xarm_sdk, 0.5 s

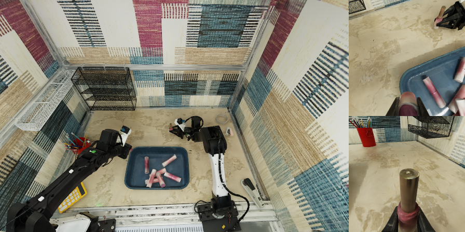R 512 -133 44, 35 92 -18, 93 -36 -1, 24. L 328 128 187, 57 -35 -75, -53 -85 0, 24. Camera -116 -48 911, 65 -10 -75, -14 -99 2
right.set_servo_cartesian([511.7, -133.2, 43.9, -175.4, -79.6, 64.6])
right.set_gripper_position(218)
left.set_servo_cartesian([327.9, 127.7, 186.7, -179.7, -41.7, -32.2])
left.set_gripper_position(214)

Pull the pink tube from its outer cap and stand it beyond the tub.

right.set_servo_cartesian([506.4, -122.6, 30.0, -173.3, -82.1, 66.6])
right.set_gripper_position(0)
left.set_servo_cartesian([343.3, 139.2, 171.3, -180.1, -34.3, -22.3])
left.set_gripper_position(0)
